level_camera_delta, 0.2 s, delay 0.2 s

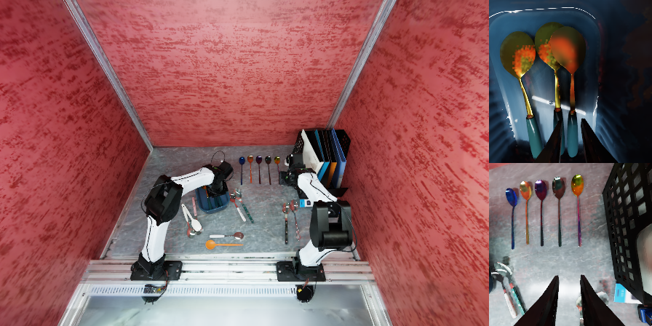R 214 776 527, -12 87 48, 99 14 -1, 29. L -138 870 496, -6 99 16, 94 1 33, 24. Camera 901, 1 77 64, 100 -1 0

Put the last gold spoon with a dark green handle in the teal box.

R500500500500500500501 L500443498500500500499
